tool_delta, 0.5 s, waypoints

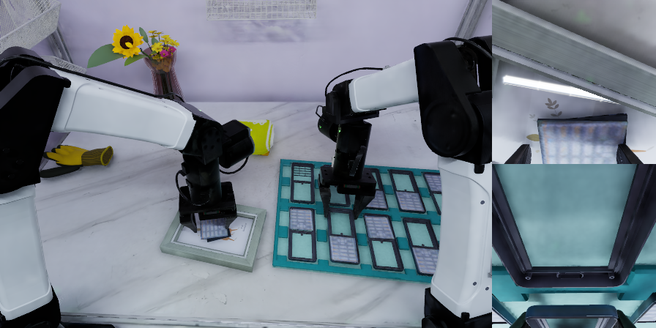R 190 529 413, -4 94 -34, 99 0 -13, 54. L -86 530 386, -1 100 -1, 99 1 14, 60. Camera 558, -2 68 73, 100 2 0

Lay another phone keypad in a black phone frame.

R502500508500500501486 L499503502498500501499
